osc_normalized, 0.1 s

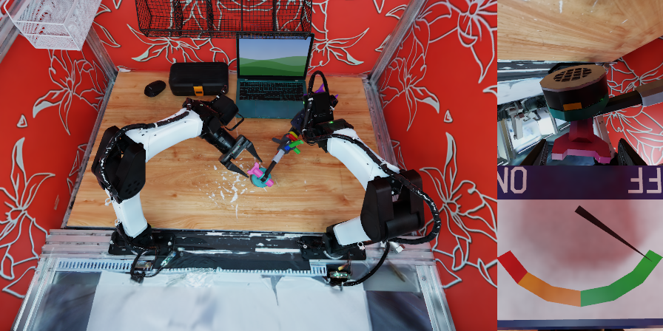R 383 -205 144, 66 10 -74, -45 -74 -50, 33. L 207 -40 160, -45 -74 -51, 68 -65 34, 60. Camera -154 -33 869, 46 0 -89, 2 -100 1

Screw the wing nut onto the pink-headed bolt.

[0.000, 0.000, 0.000, 0.000, 0.000, 0.000, 0.56, 0.000, 0.000, -0.008, -0.028, -0.025, -0.025, -0.24]
